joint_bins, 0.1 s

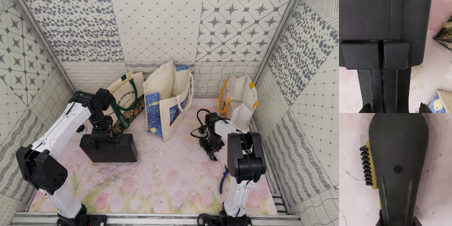R joints 6 109 71 -52 0 -20, 331 -275 17, -2 0 -100, 42 -91 -1, 26. L joints -17 102 102 -88 -3 -108, 315 220 195, 3 2 -100, 100 2 3, 49. Camera -112 -74 885, 63 2 -77, 1 -100 -1

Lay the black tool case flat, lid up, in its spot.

128 128 128 128 128 128 0 128 128 125 130 128 128 134
